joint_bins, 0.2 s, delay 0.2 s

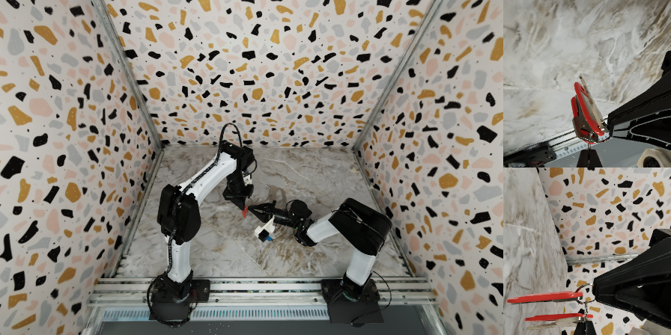R joints 44 106 31 75 -29 -83, 256 55 150, 30 95 -1, 12 -2 99, 2. L joints -32 111 104 -92 17 -14, 253 90 170, -28 -19 -94, -24 -94 26, 2. Camera -144 77 874, 64 -3 -76, -1 -100 3

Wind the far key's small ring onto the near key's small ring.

128 120 131 108 129 138 0 128 128 128 128 128 128 0
